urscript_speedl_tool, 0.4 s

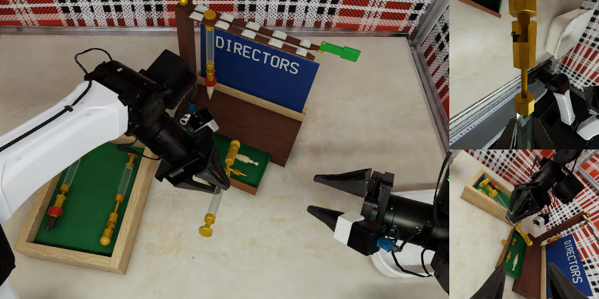R 154 510 199, -88 26 40, 13 -67 73, 42. L 6 574 242, 67 65 -35, 72 -69 9, 14. Camera 755, 2 88 47, 100 -3 0

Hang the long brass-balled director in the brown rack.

speedl(in_tool([0.015, -0.006, 0.034, 0.19, 0.20, -0.30]), a=5) # right
rq_move(131) # right
speedl(in_tool([-0.006, 0.075, 0.054, -0.27, -0.22, -0.20]), a=5) # left
rq_move(255) # left
